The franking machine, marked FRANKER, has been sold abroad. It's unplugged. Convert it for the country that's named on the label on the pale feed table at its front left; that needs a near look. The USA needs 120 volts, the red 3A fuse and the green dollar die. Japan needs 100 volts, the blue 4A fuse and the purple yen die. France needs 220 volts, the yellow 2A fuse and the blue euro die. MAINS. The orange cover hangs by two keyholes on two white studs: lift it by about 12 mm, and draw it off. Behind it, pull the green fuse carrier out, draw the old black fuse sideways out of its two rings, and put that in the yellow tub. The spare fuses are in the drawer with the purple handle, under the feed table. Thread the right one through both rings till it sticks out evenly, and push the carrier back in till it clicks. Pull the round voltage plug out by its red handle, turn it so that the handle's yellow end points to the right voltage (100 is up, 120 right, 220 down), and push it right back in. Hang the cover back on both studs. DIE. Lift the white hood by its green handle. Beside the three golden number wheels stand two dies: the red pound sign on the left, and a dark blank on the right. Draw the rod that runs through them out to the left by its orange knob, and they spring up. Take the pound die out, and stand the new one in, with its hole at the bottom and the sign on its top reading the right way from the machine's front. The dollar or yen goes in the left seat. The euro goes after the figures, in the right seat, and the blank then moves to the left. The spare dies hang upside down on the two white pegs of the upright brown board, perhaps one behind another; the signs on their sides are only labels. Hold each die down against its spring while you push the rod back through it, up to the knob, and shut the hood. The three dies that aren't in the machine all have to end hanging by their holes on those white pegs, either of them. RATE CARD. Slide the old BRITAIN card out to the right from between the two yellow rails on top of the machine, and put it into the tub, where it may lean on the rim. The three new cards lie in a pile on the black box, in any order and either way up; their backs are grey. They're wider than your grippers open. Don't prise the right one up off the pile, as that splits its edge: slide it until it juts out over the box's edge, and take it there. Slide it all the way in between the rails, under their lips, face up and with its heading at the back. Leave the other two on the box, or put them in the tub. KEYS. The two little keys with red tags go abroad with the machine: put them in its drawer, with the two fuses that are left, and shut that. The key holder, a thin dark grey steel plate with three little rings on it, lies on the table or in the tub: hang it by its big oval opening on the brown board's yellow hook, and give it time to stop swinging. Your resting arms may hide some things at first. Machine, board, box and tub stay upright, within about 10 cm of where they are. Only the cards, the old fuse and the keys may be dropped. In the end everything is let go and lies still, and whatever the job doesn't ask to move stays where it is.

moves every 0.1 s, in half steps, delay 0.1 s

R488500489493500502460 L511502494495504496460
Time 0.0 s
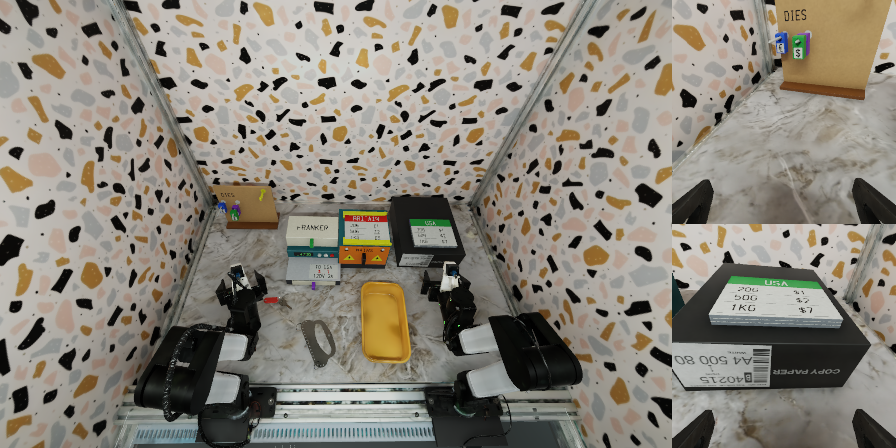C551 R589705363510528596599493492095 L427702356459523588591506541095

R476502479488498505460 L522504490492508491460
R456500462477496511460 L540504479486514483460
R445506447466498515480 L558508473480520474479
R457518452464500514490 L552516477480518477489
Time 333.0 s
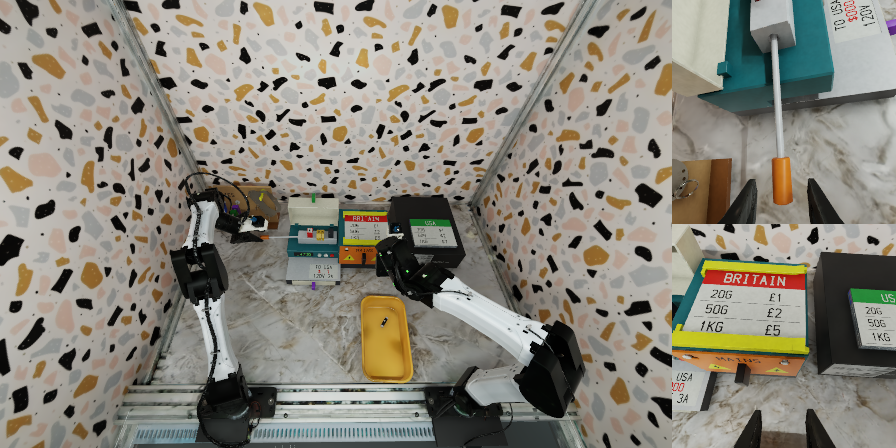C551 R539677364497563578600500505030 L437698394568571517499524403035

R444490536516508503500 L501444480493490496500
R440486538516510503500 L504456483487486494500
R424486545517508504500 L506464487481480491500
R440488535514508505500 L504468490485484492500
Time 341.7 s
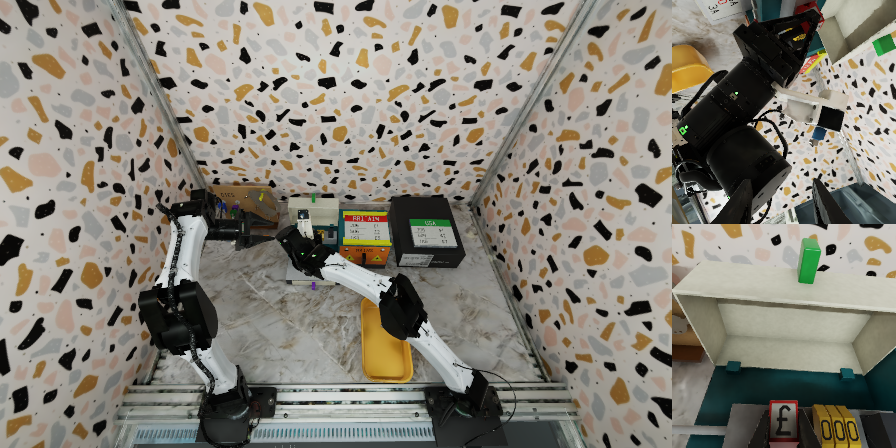C551 R479692396501543590600495502018 L457656369589538525487468594041

R487362454525490556500 L503504497489496491500
R482360442524484564500 L503506497491498492500
R480368435523484565500 L503504497492498493500
R483386437518484564500 L501502498495500493500
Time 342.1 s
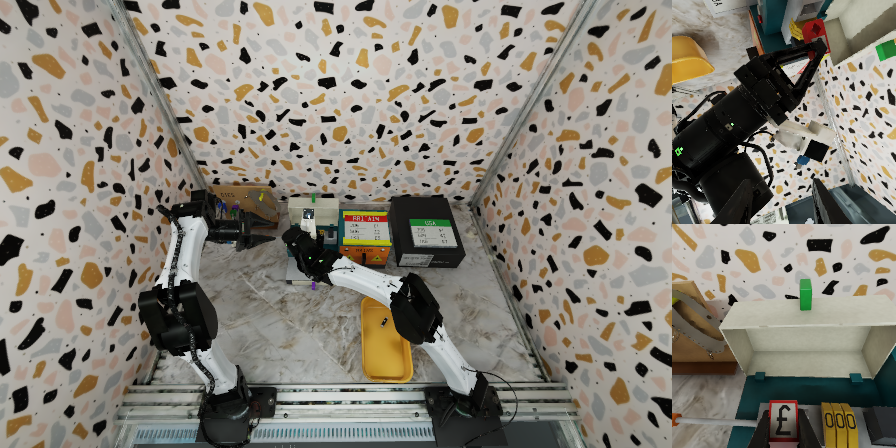C551 R477681391486535593598516509018 L457656369590537525485473595041

R489404440514484560500
R493414441514484557500
R494414439514484557500
R496410441512486556500 L499504502
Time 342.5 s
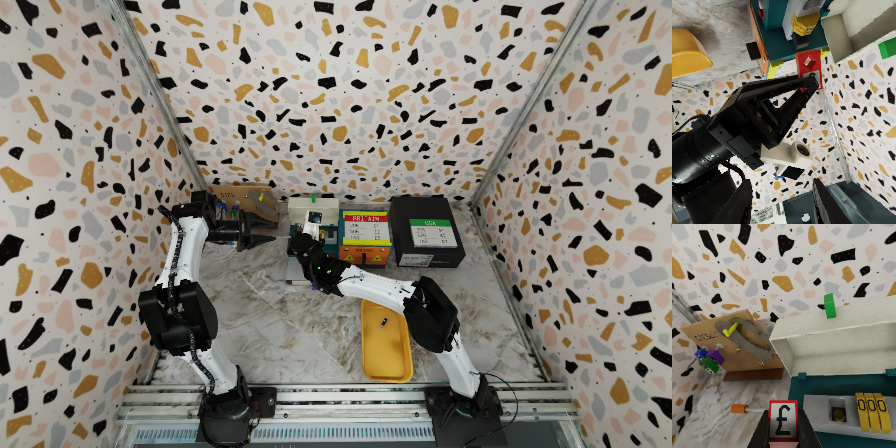C551 R473672383468523592589541520018 L458656369590535525484474595041

R498410445511488552500 L499504502
R502414452510490546500 L499504502
R509430465508496533500 L499504502
R514440469506498527500 L499504502
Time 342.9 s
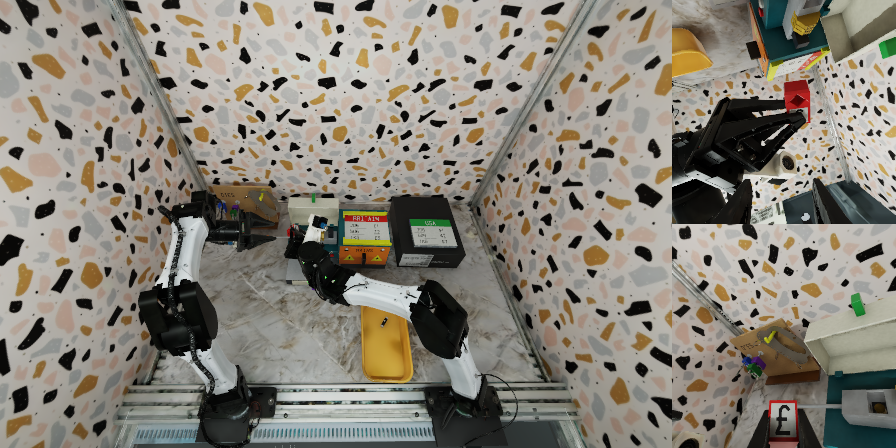C551 R470665377457510590576559529018 L458656369591535525484474595041

R514448472504498522500 L499504502
R515454468504498520500 L499504502
R513452466503498518500 L499504502
R513450466503498518500 L499504502
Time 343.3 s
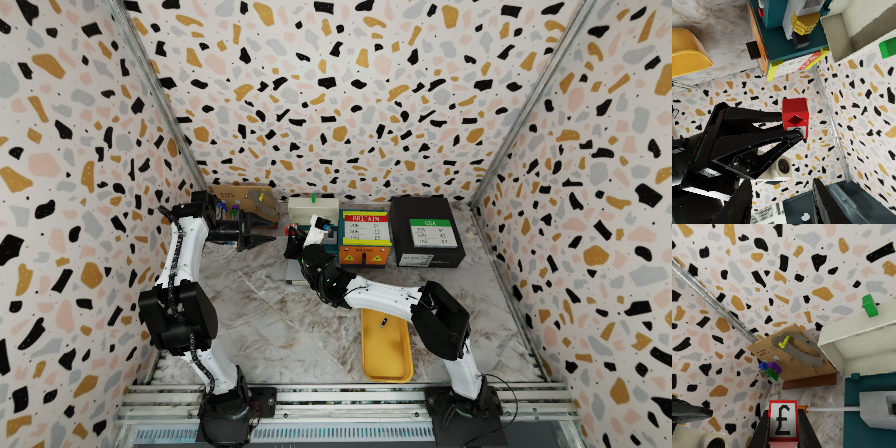C551 R470662375454504589569565532018 L458656369591535525484474595041

R515450468503498518500 L499504502
R517454472504498517500 L499504502
R518460476502500513500
R519466482501502508500
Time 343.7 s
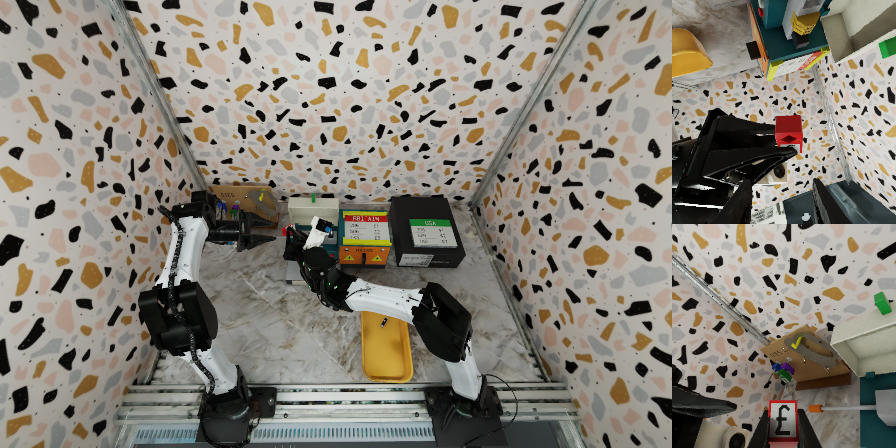C551 R469660373452499587563569535018 L458656369591535525484474595041

R519468482
R519470482
R520472483
R517474486
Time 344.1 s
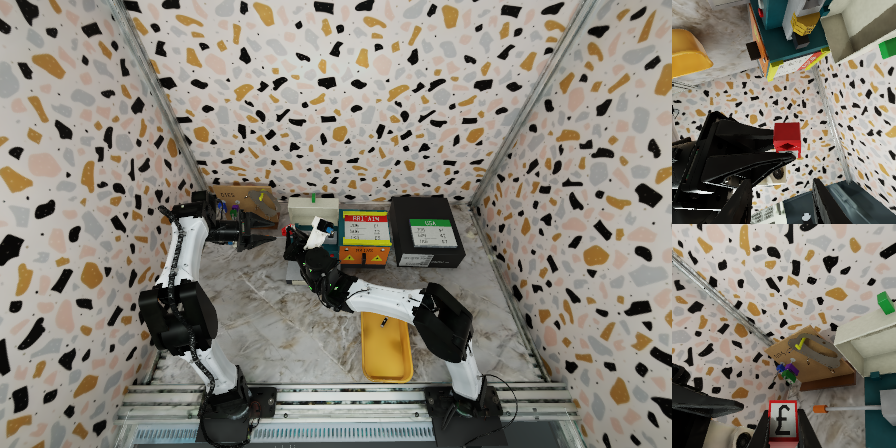C551 R469658372451498587561571536018 L458656369591535524484474595041

R514484493
R508504499
R503520503495502493500
R500524503497502492500
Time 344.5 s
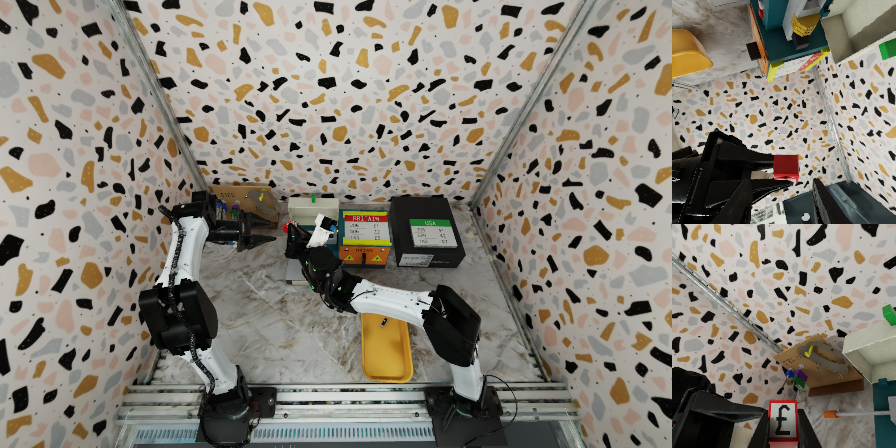C551 R471653370452495587559572536018 L458656369591535524484474595041

R499516502
R499508502
R497506503
R496506502
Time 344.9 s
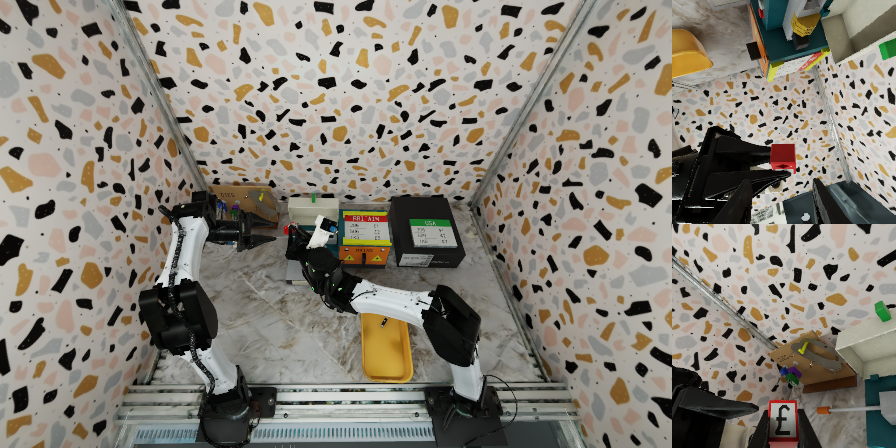C551 R471655370452497588561572535018 L458656369591535524484474595041

R497504500
R497504500
R497504500
R497504500
R497504500
R497504500
R499504502
R499504502
R499504502
R499504502 L507502501
R499504502 L513502503498498499500
R499504502 L523504507498496499500
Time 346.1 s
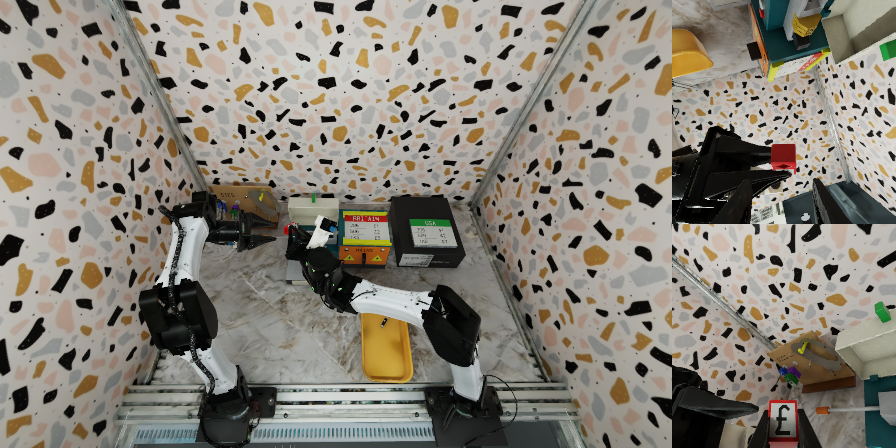C551 R471655370452498588561571535018 L458657369591535524484475596041

R499504502 L532498509501496498500
L534488506504496498500
L522476506510496501500
L518474507510494501500
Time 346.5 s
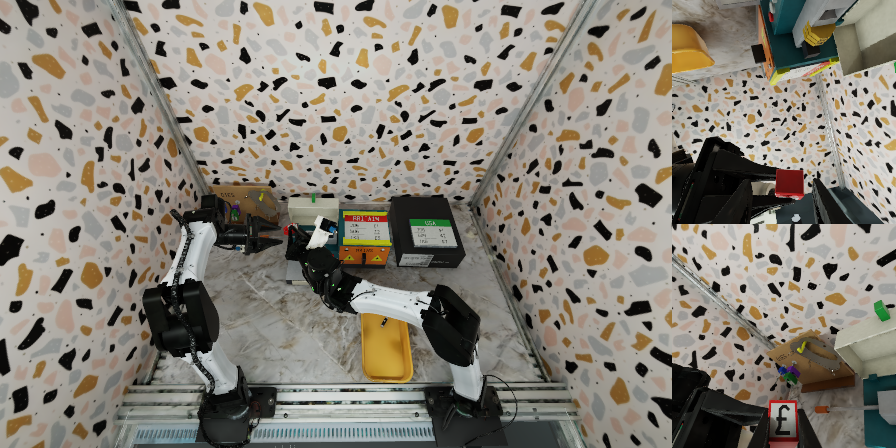C551 R471655370452498588561571535018 L462661369591534523483481597041

L516476509510494501500
L520480504507496501500
L522480506509496502500
L520480507509496502500
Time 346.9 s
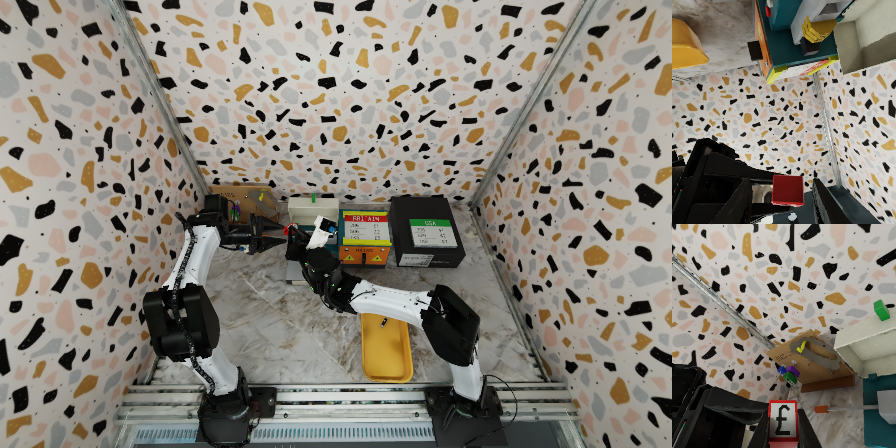C551 R471655370452498588561571535018 L464661370591533524481482596041

L516480506509496502500
L509478505510496504500
L505476504512496505500
L503476500512496505500
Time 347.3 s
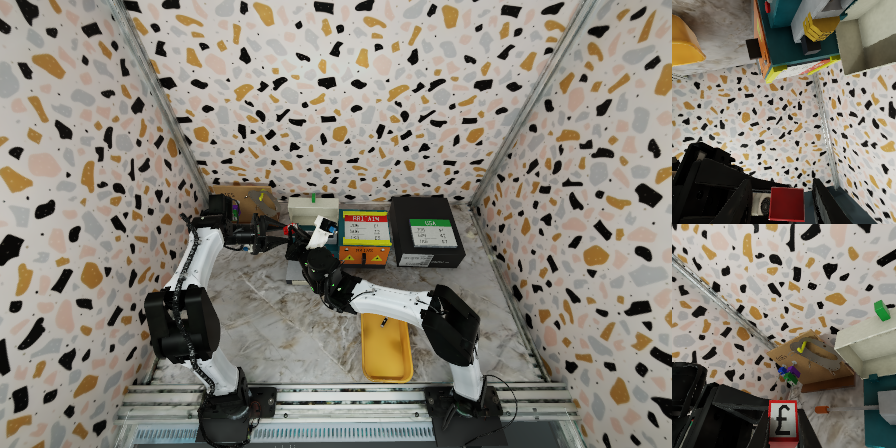C551 R471655370452498588561571535018 L466662371591532525480483596041

L503476500512498505500
L504478498512498505500
L503480500510498504500
L502486501506498502500
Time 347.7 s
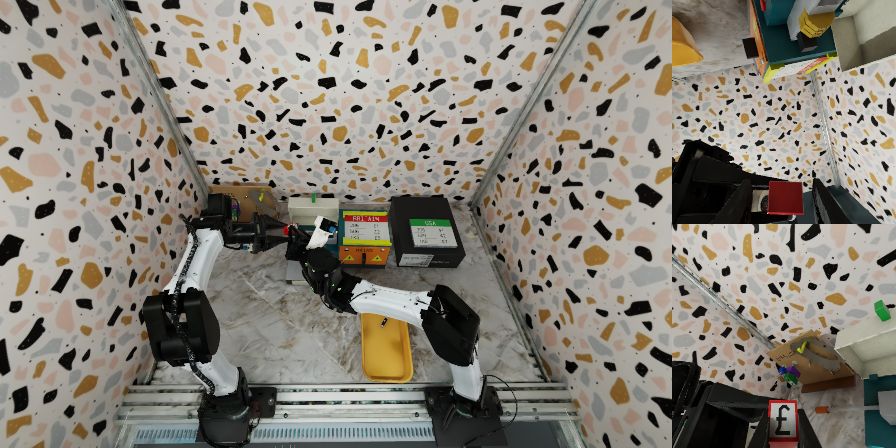C551 R471655370452498588561571535018 L466660371591532526479480596041

hold
L499504502
L500504500
L500504500
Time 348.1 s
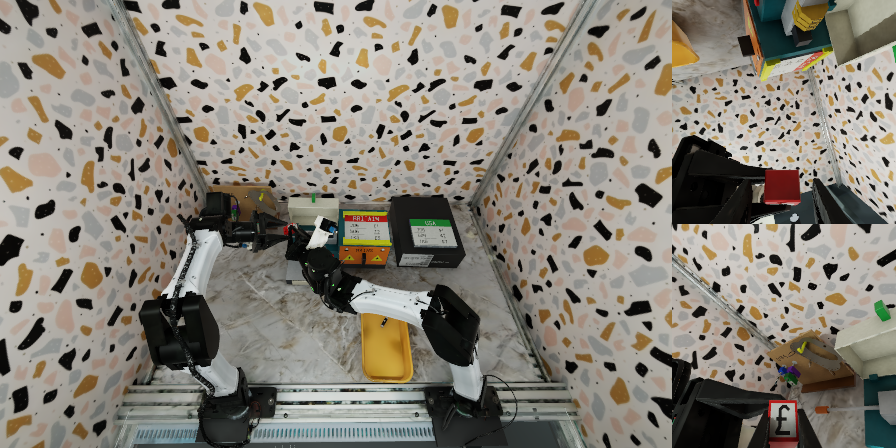C551 R471655370452498588561571535018 L466658371590533528479478595041

L500504500
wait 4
L500502500500502500494
L500502500500502500494
L500502500500500500488
L500502500500500500488
